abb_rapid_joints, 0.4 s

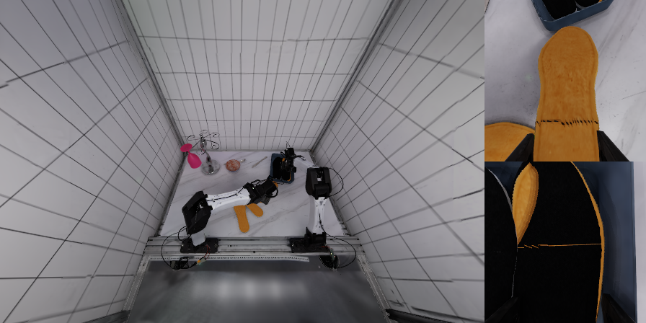R joints 5 129 98 -35 10 17, 518 -290 26, 39 -14 -91, -26 -97 4, 73. L joints -62 100 77 -35 -16 -22, 247 -65 137, 47 -33 -82, -59 -81 -1, 56. Camera -130 70 888, 64 -1 -76, -1 -100 0
T_ROB_R: MoveAbsJ [4.6,129.0,97.5,-35.5,10.1,16.7], vmax, fine, tool0;
T_ROB_R: g_MoveTo 72.7;
T_ROB_L: MoveAbsJ [-62.3,100.3,76.8,-34.9,-15.7,-22.1], vmax, fine, tool0;
T_ROB_L: g_MoveTo 56.1;

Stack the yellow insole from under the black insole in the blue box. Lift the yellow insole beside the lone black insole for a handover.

T_ROB_R: MoveAbsJ [5.0,127.2,102.4,-43.4,10.7,17.1], vmax, fine, tool0;
T_ROB_L: MoveAbsJ [-62.3,100.4,76.9,-34.9,-15.7,-22.1], vmax, fine, tool0;
T_ROB_L: g_MoveTo 15.6;
